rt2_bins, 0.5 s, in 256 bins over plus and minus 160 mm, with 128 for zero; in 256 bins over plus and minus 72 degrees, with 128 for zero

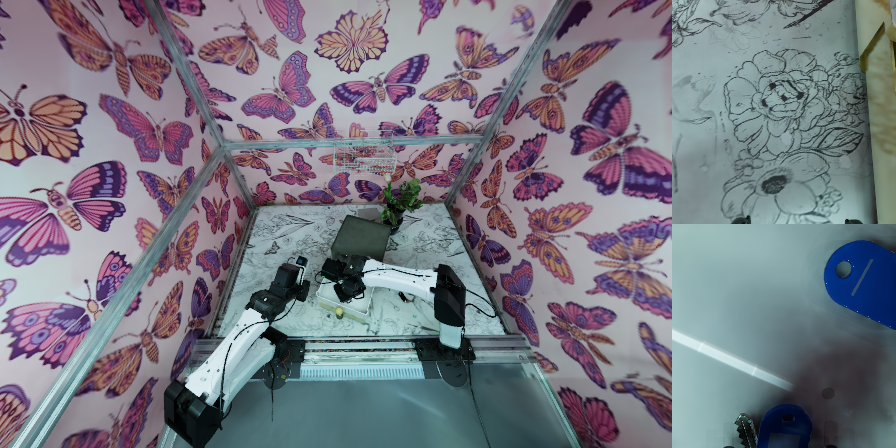R 174 40 97, 10 5 -99, 45 -89 1, 38. L 213 212 121, 59 -23 -77, -37 -93 0, 38. Camera -113 69 877, 63 1 -77, -1 -100 -3

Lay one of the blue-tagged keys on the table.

0 128 128 128 128 128 128 149 128 128 128 128 128 128 153
